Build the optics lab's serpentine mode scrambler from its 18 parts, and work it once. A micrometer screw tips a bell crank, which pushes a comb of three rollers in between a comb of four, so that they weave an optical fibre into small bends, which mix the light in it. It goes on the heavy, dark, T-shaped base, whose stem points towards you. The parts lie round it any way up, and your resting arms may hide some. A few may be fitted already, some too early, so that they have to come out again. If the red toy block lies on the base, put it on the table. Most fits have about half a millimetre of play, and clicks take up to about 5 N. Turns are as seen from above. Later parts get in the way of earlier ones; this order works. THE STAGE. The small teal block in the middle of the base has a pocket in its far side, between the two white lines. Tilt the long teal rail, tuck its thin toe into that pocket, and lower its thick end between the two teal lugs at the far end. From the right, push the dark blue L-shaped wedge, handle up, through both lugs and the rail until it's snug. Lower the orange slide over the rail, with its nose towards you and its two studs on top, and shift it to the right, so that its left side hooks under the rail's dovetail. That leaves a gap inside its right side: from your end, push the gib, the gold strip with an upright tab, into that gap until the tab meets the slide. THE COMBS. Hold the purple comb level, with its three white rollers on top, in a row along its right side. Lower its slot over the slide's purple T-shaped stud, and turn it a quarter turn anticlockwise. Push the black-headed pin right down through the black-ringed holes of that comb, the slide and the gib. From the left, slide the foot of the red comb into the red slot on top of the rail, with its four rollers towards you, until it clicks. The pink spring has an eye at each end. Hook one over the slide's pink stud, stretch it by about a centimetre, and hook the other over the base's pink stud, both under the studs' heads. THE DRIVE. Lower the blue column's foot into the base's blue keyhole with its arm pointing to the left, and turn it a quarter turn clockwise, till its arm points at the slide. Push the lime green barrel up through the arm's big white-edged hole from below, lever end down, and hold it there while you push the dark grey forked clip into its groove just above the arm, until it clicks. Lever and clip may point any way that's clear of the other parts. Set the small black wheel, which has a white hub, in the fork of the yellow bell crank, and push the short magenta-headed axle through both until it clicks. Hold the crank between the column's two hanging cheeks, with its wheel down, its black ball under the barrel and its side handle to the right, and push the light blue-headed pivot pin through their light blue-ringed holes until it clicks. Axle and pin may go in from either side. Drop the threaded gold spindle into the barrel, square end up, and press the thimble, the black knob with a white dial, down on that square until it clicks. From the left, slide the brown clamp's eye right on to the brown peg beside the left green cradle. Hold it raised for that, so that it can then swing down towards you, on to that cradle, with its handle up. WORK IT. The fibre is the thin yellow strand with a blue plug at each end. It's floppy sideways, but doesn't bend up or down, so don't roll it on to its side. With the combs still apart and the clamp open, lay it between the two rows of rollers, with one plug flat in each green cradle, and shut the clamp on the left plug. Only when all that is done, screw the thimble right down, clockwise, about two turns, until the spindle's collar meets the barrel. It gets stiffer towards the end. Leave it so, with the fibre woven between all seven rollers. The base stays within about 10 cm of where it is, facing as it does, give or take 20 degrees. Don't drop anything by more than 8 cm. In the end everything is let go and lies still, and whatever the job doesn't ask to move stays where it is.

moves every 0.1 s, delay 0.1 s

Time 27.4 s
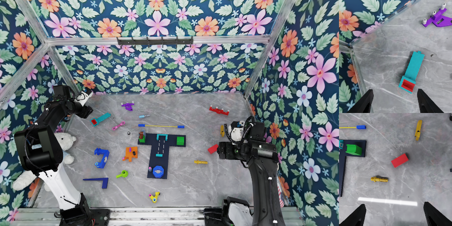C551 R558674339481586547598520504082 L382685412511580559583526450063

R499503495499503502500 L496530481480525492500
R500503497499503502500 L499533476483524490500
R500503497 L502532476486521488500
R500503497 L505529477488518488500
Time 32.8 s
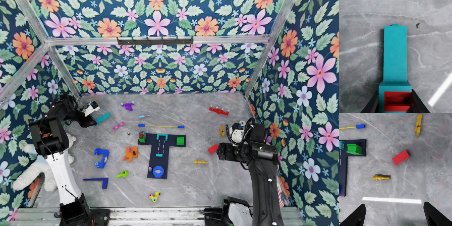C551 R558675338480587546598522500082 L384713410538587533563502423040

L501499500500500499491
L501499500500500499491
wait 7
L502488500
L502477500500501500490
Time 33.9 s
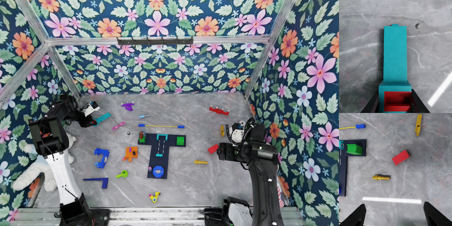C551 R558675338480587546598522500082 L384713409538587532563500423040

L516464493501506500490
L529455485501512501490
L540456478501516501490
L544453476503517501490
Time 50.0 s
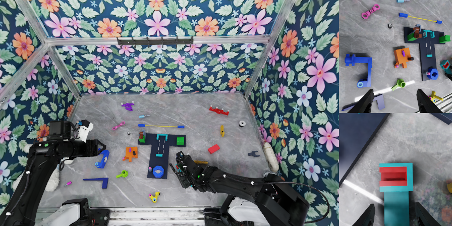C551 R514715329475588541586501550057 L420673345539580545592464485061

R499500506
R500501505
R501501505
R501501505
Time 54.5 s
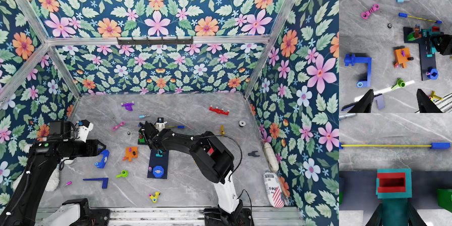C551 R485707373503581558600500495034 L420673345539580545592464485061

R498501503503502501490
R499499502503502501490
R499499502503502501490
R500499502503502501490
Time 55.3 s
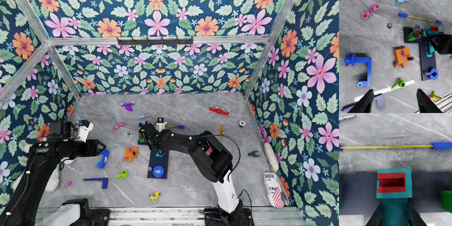C551 R485708374503581559600501493034 L420673345539580545592464485061

R499506499
R499506499
R499505499
R499503499
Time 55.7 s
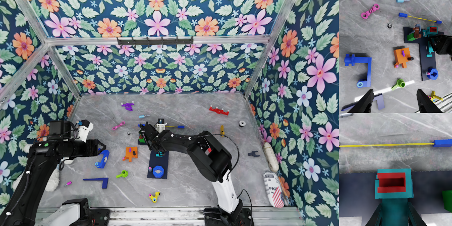C551 R485710374503580559600502493034 L420673345539580545592464485061

R500502498
R500502498
R500501498
hold
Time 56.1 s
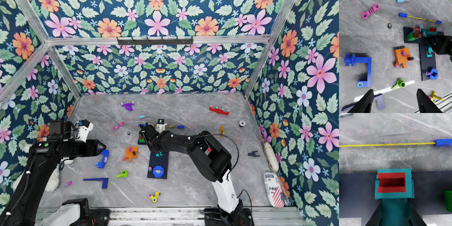C551 R485710374503580559600502493034 L420673345539580545592464485061

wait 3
R500500499
R500501498
R499501496
R499500495
R501500496499501500490
R504500497
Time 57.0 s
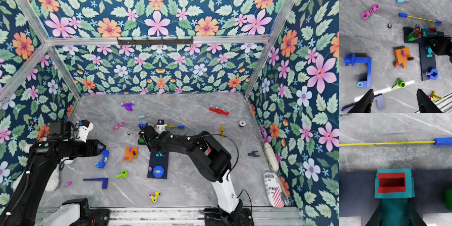C551 R485710374503580560600501492034 L420673345539580545592464485061

R505500497
R506501497
R504501495
R502501493
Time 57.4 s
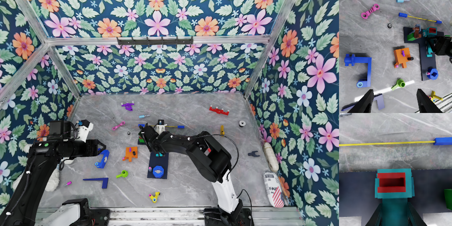C551 R485710373503580560600502492034 L420673345539580545592464485061

R501501492
R500501491
R499501490
R499501490
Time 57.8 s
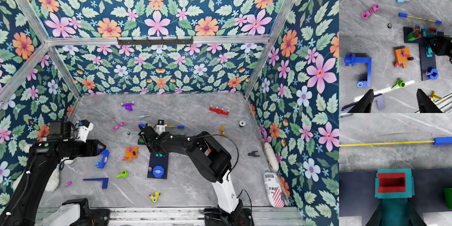C551 R485710373504579561600502491034 L420673345539580545592464485061

R500501491
R500501492497498500490
R500501492497498500490
R500501492497498500490
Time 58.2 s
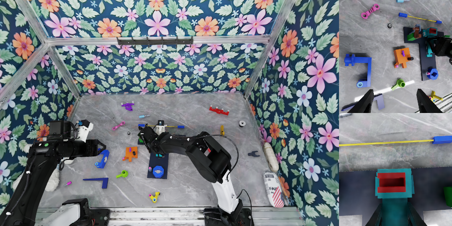C551 R485710373504579561600502491034 L420673345539580545592464485061

R500501492497498500490
R500501493497498499490
R499501494497498500490
R499501494497498500490
R499501494498498500490
R500500495
R500500495
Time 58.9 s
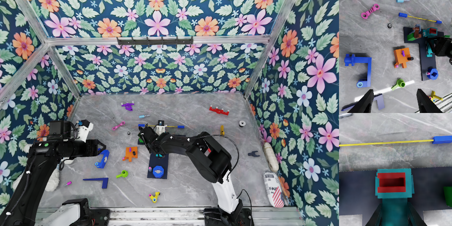C551 R485710373504579561600503491034 L420673345539580545592464485061

R500501495
R500501495
R500501495
R500501495
R500501495
R500501495
R500501495
R500501495
R502501498497499499490
R504502502497500499490
R504502503497499499490
R503502505496499499490
R502502502497499498490
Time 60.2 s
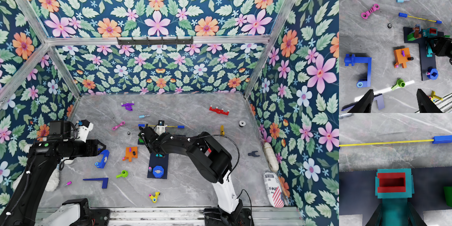C551 R485710373503579561600503491034 L420673345539580545592464485061

R501502499497499498490
R503502500498499498490
R506502500498500498490
R507502500498500498490
R508502500498500498490
R506502500498499498490
R503502499498499498490
R501502499498499497490
R499502499498499497490
R497502500498499498490
R496502500498499497490
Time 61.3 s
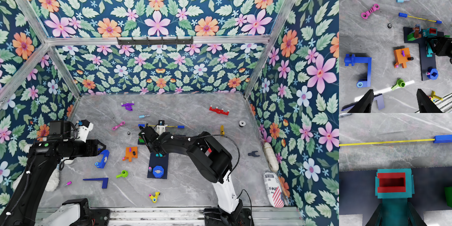C551 R485710373503580560600504491034 L420673345539580545592464485061

R497502498498499498490
R497503497
R498504496
R499504495
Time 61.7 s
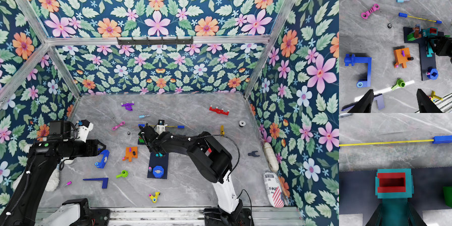C551 R485710373503580560600503491034 L420673345539580545592464485061

R500504494
R501504493
R501504493
R501504493
R501504493498499498490
R501504493498499498490
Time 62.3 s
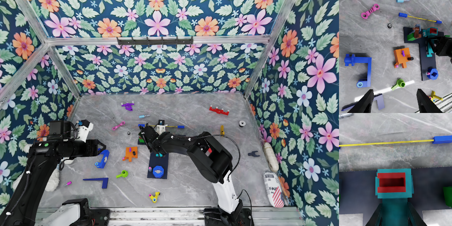C551 R485709373503580560600503491034 L420673345539580545592464485061

R500504493498499498490
R500504493498499498490
R501504493498499498490
R501504493498499497490
R501504493498499498490
R500504493498499498490
R500504493498499498490
R500504493498499498490
R501504493498499498490
R502504496497499498490
R504505499497500498490
R503505500497499498490
R503505502497499498490
R503505503497499498490
R502505504497499498490
R501505502497499498490
R500505499497499498490
R503505499497499498490
R505505500497499498490
R507505500497499498490
R508505500497499498490
R506505499497499498490
R503505498497499498490
R502505499497499498490
R500505499497499498490
R498505499497499498490
R497505499497499498490
R496505499497499498490
R494505499497499498490
R495505498498499498490
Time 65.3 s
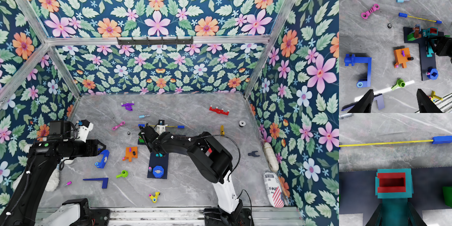C551 R485709373503580560600503491034 L420673345539580545592464485061

R496505497498499498490
R497505496
R498505495
R499505494
R500505493
R500505493
R500505493
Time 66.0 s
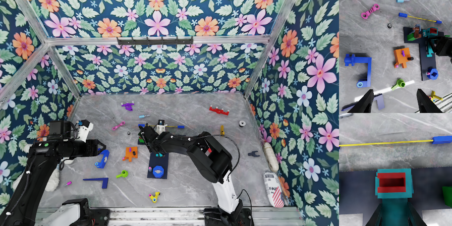C551 R485709373503580560600503491034 L420673345539580545592464485061

R500505493498499499490
R500505493498499499490
R500505493497499499490
R500505493497498498490
R500505493497498498490
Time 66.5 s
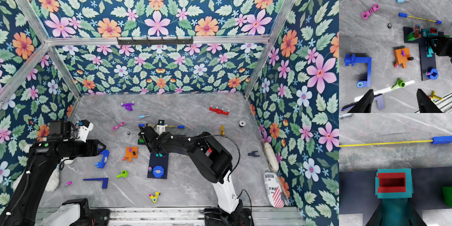C551 R485709373503580560600503491034 L420673345539580545592464485061

R500505493497499498490
R500505493497499498490
R500505493497499498490
R500505493497498498490
R500505493497498498490
R500505493497499498490
R502505496497499498490
R503505499497499498490
R503505500497499498490
R503506502497499498490
R503506503497499498490
R502506504497499498490
R501505502497499498490
R500505499497498498490
R503505500497499498490
R506505500497499498490
R508506500497499498490
R510506500497499498490
R506506499497499498490
R503506499497498498490
R502506499497498497490
R500506499497498497490
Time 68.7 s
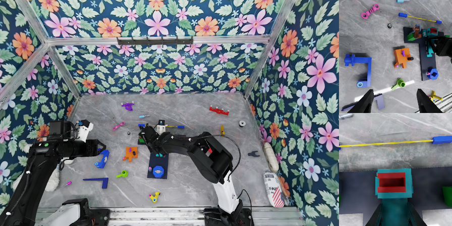C551 R485709373503580561600504491034 L420673345539580545592464485061

R498506499497498497490
R497506499497498497490
R495506500497498497490
R493506500497498497490
R494505499497498498490
R496505497498498498490
R497505496
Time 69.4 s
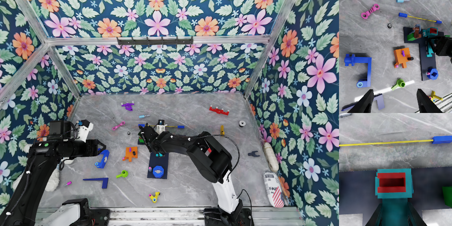C551 R485709373504580560600502491034 L420673345539580545592464485061

R498505495
R499505494
R500505493
R500505493
R500505493498499499490
R500506493497498498490
R500506493497498498490
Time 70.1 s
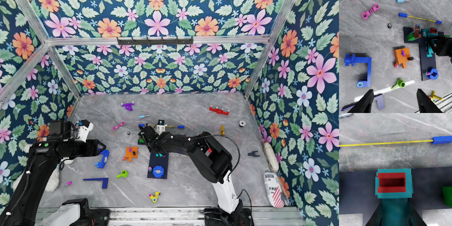C551 R485709373503580560600503491034 L420673345539580545592464485061

R500506493497498498490
R500505493497498498490
R500506493497499498490
R500506493497498498490
R500506493497498498490
R500506493497498498490
R500505493497498498490
R500505493497498498490
R500506493497498498490
R502506496497499498490
R503506499497499498490
R503506500497499498490
R503506502497499498490
R502506503497499499490
R502506505497499499490
R501506502497499498490
R500506499497498498490
R503506500497499498490
R505506501497499498490
R506506500497499498490
R508506500497499498490
R509506500497499498490
R510506500497499498490
R507506499497499498490
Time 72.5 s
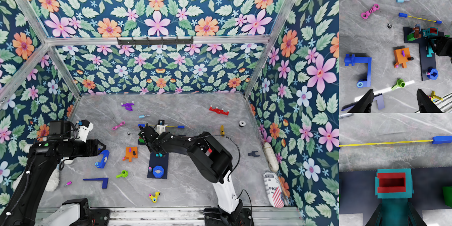C551 R485709373503580560600504491034 L420673345539580545592464485061

R505506499497498497490
R503506499497498497490
R502506499497498497490
R500506499497499497490
R498506499497499497490
R497506499497499497490
R495506499497499497490
R494506500497499498490
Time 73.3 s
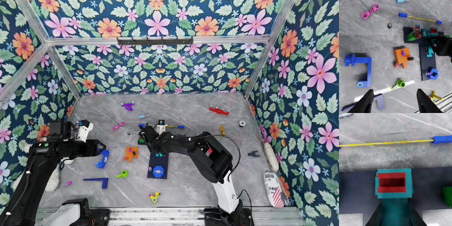C551 R485709373503580560600503491034 L420673345539580545592464485061

R492506500498499498490
R493506498
R495505497
R496505496
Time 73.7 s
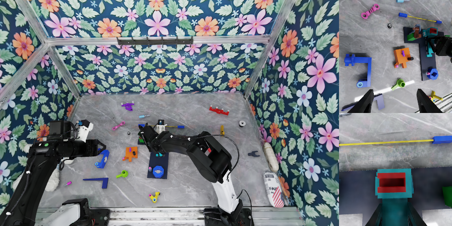C551 R485710373504580559600502491034 L420673345539580545592464485061

R498505495
R499505494
R500506493
R500506493
R500506493
R500506493497498499490
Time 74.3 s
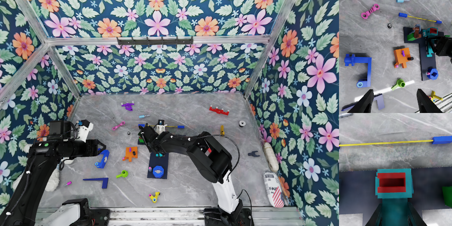C551 R485709373503580560600502491034 L420673345539580545592464485061

R500506493497498499490
R500506493497499499490
R500506493497499499490
R500506493497499499490
R500506493497498498490
R500506493497498498490
R500506493497499498490
R500506493497499499490
R500506493497499499490
R500506493497498498490
R501504497498499498490
R502503500
R503503501
R502501504499500499490
R502499507
R502500507
R503501508
R503501508498499499490
R503502508
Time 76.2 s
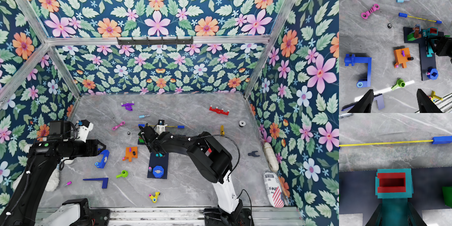C551 R485709373503580560600503491034 L420673345539580545592464485061

R503503508
R503503507
R503503507
R503503506498500498490
